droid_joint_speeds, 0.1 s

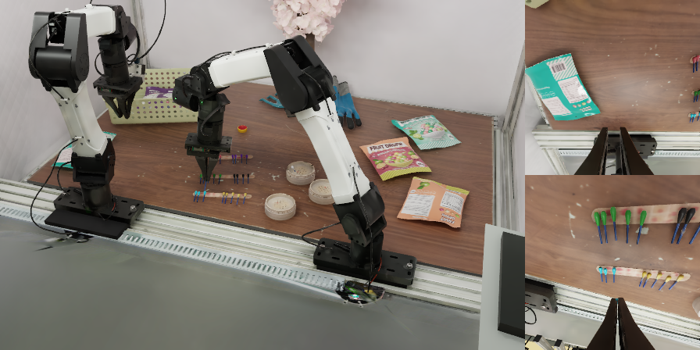R joints 69 123 99 -66 -9 52, 127 89 62, -15 6 -99, 27 -96 -10, 4. L joints 10 75 61 -74 1 11, 212 343 141, 4 0 -100, -1 -100 0, 15. Camera -916 -390 828, 79 26 -56, 31 -95 0

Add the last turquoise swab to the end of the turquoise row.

[0.01, -0.02, -0.02, 0.01, 0.04, 0.01, 0.97, 0.00, 0.00, 0.00, 0.00, 0.00, 0.00, 0.83]
